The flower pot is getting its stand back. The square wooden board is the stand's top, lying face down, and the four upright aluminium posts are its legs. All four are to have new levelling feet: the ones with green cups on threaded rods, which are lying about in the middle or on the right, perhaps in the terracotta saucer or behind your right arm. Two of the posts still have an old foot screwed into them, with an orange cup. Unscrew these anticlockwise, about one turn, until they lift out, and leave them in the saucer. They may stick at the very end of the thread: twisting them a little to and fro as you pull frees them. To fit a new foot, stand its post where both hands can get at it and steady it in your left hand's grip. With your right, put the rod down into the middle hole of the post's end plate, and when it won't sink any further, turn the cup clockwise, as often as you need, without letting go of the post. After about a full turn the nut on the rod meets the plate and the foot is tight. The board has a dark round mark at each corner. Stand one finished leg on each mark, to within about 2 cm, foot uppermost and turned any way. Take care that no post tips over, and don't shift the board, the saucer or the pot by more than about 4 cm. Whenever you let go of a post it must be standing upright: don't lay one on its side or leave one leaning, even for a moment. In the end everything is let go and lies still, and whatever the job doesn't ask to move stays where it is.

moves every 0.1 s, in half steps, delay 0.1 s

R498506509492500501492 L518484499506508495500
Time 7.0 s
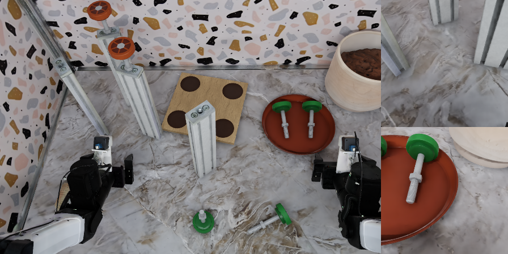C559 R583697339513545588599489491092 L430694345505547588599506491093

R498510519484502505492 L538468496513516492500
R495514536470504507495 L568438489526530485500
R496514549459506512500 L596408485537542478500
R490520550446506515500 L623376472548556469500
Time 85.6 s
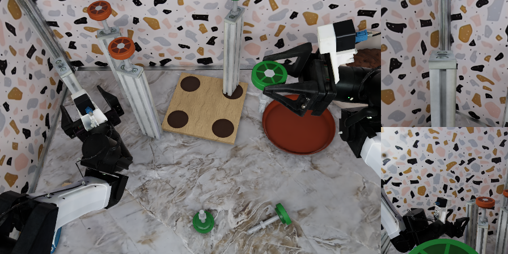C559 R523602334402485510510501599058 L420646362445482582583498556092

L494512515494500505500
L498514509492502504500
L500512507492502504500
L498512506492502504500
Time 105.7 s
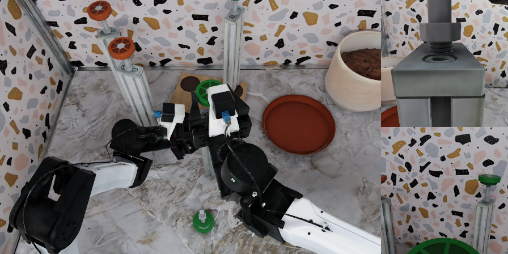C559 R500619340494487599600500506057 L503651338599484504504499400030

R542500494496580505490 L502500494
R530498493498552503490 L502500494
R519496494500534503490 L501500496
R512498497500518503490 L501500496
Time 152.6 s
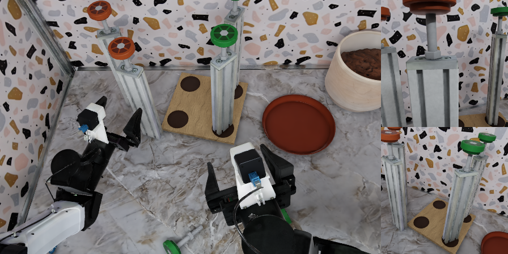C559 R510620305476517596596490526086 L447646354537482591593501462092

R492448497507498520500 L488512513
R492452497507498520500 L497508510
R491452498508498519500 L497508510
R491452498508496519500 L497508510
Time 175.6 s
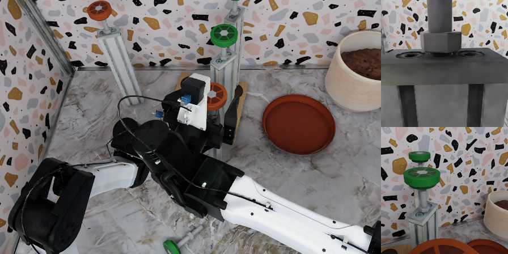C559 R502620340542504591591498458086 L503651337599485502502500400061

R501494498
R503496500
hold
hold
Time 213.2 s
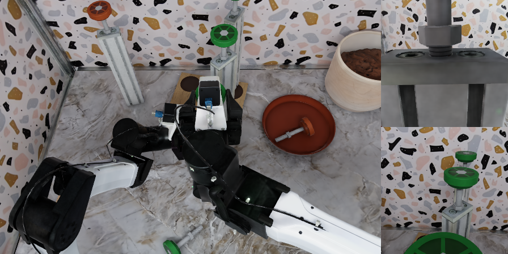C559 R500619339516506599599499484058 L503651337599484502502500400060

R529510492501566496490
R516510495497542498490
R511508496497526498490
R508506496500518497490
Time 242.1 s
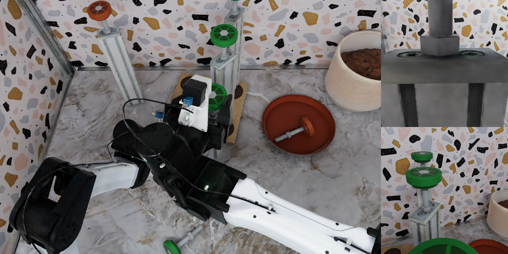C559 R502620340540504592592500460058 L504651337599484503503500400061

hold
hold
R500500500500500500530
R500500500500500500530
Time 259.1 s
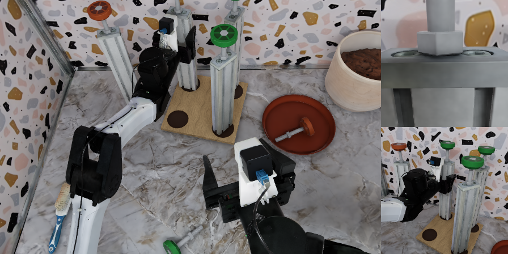C559 R508614305474511596596498526086 L483649422534484593594500466066

L502504501499502502526
L502504501500502500515
hold
hold
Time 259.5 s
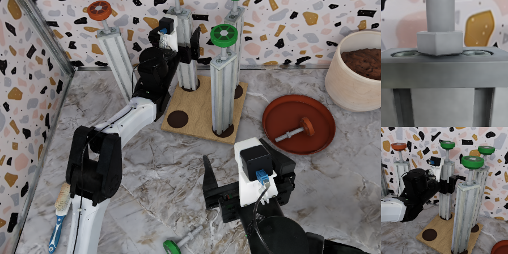C559 R508614305474511596596498526086 L483649422534484593594500466092

hold
L496500495
L494500488
L490496477
L486480469
L483454462507500498500
L481438458511500496500
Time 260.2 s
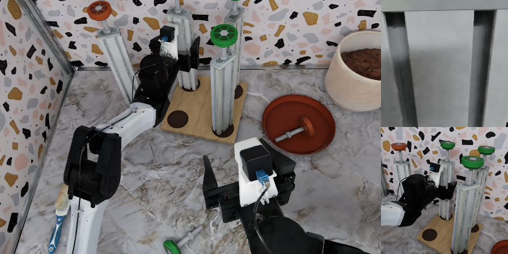C559 R508614305474511596596498526086 L482655419534490593594500466092

L478436453511500496500
L477446450508498496500
L468452439508496496500
L460454430508494496500
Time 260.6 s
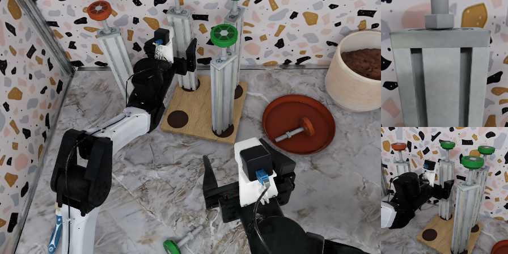C559 R508614305474511596596498526086 L480650411534488593594500466092

L438452416508486493500
L418448406510478490500
L388454409510464487500
L368462419510452487500
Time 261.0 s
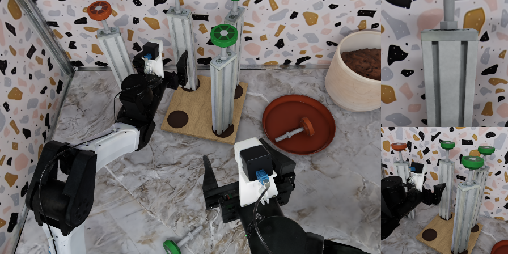C559 R508614305474511596596498526086 L470648396528488595596499472092

L356480449504442491500
L350496473499438494500
L366500492501446498500
L382502497505454504500
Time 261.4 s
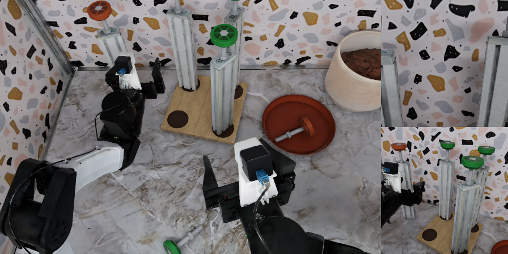C559 R508614305474511596596498526086 L450647390501488599600497499092

L414500498507468508500
L440498497507478508500
L466504499502486507500
L482510501499492504500
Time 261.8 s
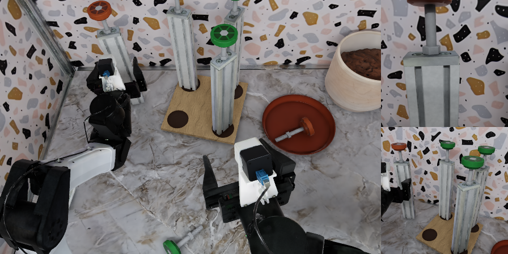C559 R508614305474511596596498526086 L439646389488484598599499512092

L489514502
L492516501
L492518501
L492518501
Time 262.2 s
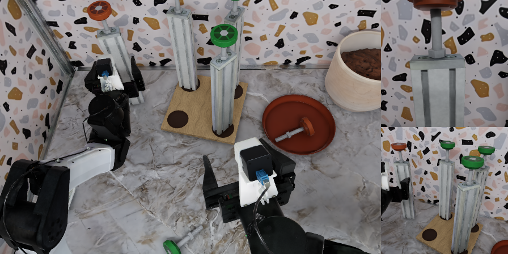C559 R508614305474511596596498526086 L439646389488483598599500512092

L493516502
L493514502
L495514504
L498512503
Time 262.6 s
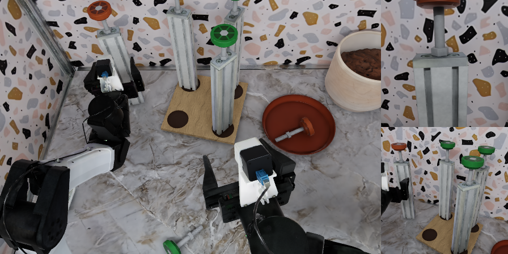C559 R508614305474511596596498526086 L438646389487484598599500514092

L500510503
L502506501
hold
hold
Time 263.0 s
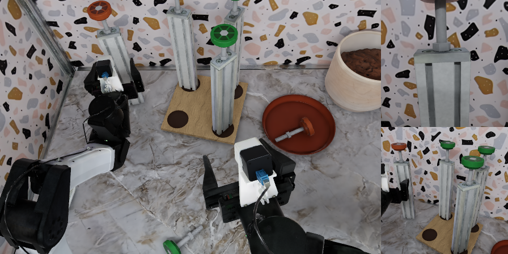C559 R508614305474511596596498526086 L438648389486485598599501514092

L500502507
L499504514
L496504525500496500500
L495498534
L494488545504494498500
L490486550504492498500
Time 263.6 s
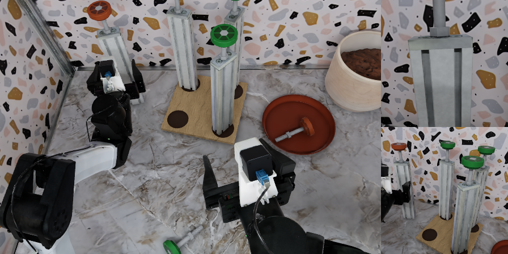C559 R508614305474511596596498526086 L437651394485486598599501515092

L489490554503492500500
L489496554
L489500552
L490498550
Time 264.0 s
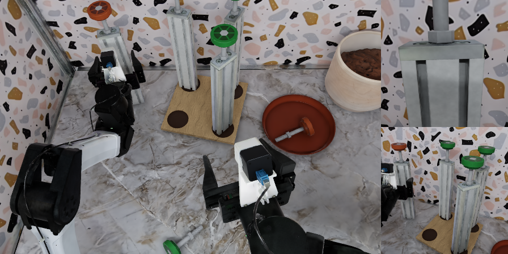C559 R508614305474511596596498526086 L436652402481485597598501519092

L493496542
L496494535498500499500
L498492526
L502490521
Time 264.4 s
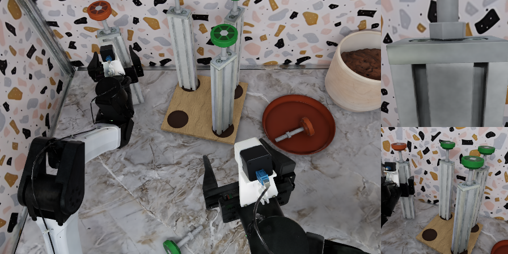C559 R508614305474511596596498526086 L434653407480485597598501521092

L501490516
L500490513501500498500
L503492510
L503490510
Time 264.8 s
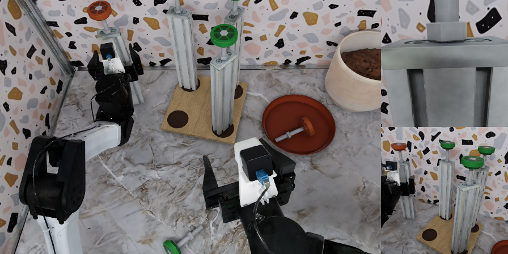C559 R508614305474511596596498526086 L434653408479486597598501521092

L504488508
L504486508
L504488505
L502496504
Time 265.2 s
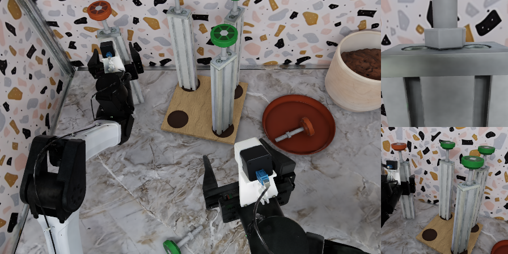C559 R508614305474511596596498526086 L434651408479484597598501521092

hold
hold
hold
hold
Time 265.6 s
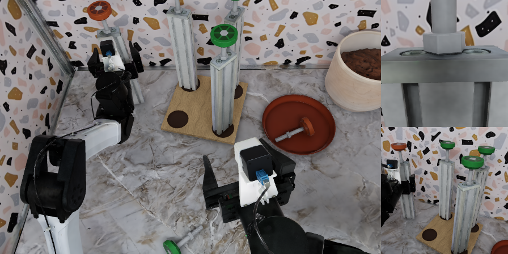C559 R508614305474511596596498526086 L434651409479485597598501521092

hold
hold
L500498500500500500460
L501498498502500501460
L501498498500500500460
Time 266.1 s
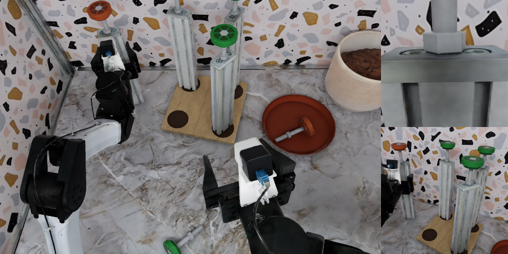C559 R508614305474511596596498526086 L434651409480485597598501520061

L498500499500500500460
L498500499500500500460
L498500499500500500460
L498432486522500497490
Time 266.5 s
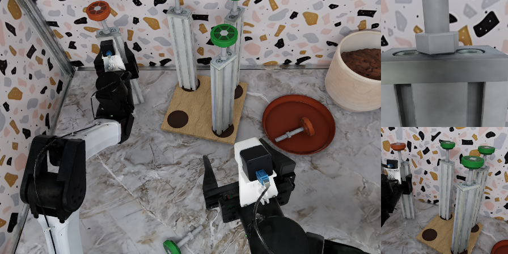C559 R508614305474511596596498526086 L434651409480485597598501520061

L496364472546502492490
L495296454563502489490
L493228432578504486490
L499192414584508485490
L507154398589512484490
L533142370591528485490
L557142347591542488490
L584172321589558491490
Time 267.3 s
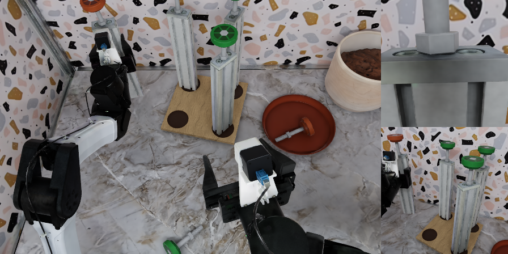C559 R508614305474511596596498526086 L436635405485478596599497515061

L608222301582568497490
L619280294573574502490
L618316296568576503490
L610334295566578505490
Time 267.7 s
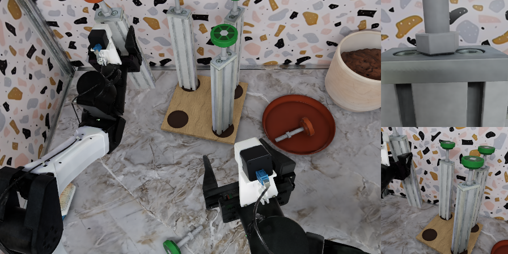C559 R508614305474511596596498526086 L453623388515471594599498484061

L601332291569578501490
L595326286570580500490
L593322282574582498490
L593328282574588498490
